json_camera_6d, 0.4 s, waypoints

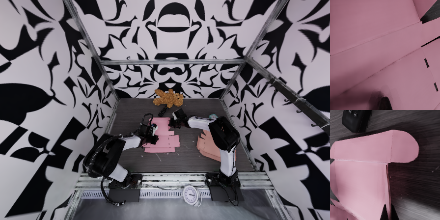R 39 130 875, -55 27 79, 82 36 45, 1. L -62 235 817, 53 26 81, 83 6 -56, 0. Camera 802, 0 -62 -78
{"right": {"position": [0.039, 0.130, 0.875], "rotation": [0.165, -0.894, 0.417, 0.819, 0.360, 0.447], "gripper": 0.001}, "left": {"position": [-0.062, 0.235, 0.817], "rotation": [0.191, -0.965, 0.182, 0.827, 0.058, -0.559], "gripper": 0.000}}

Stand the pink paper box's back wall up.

{"right": {"position": [0.056, 0.138, 0.842], "rotation": [0.014, -0.930, 0.367, 0.997, 0.040, 0.063], "gripper": 0.000}, "left": {"position": [-0.069, 0.250, 0.819], "rotation": [0.199, -0.951, 0.237, 0.844, 0.043, -0.535], "gripper": 0.000}}
